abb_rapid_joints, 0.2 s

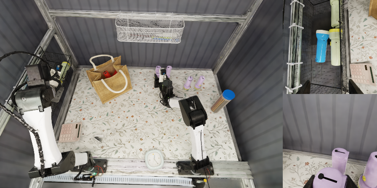R joints 20 131 75 51 6 2, 588 -104 125, 97 24 -10, 24 -97 -3, 39. L joints 12 79 117 -86 -22 32, 263 424 407, 54 49 -69, -2 -81 -59, 53. Camera -98 6 968, 53 1 -85, 2 -100 0
T_ROB_R: MoveAbsJ [20.0,131.2,75.4,50.9,6.4,1.9], vmax, fine, tool0;
T_ROB_R: g_MoveTo 39.4;
T_ROB_L: MoveAbsJ [11.7,78.8,117.1,-85.8,-21.6,32.1], vmax, fine, tool0;
T_ROB_L: g_MoveTo 52.9;

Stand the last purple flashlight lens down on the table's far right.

T_ROB_R: MoveAbsJ [19.8,132.6,75.1,51.0,5.6,7.7], vmax, fine, tool0;
T_ROB_R: g_MoveTo 0.0;
T_ROB_L: g_MoveTo 53.3;
